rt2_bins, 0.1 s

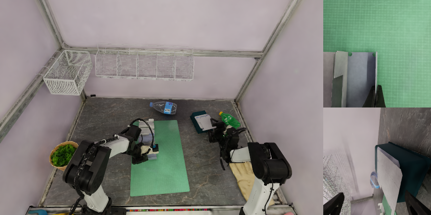R 494 -217 90, 91 33 -26, -24 -9 -97, 92. L 276 152 29, 8 -48 -87, -98 -19 2, 1. Camera -95 85 881, 66 1 -75, 7 -100 6

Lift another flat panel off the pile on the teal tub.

0 128 128 128 128 128 128 118 128 128 128 128 128 128 172
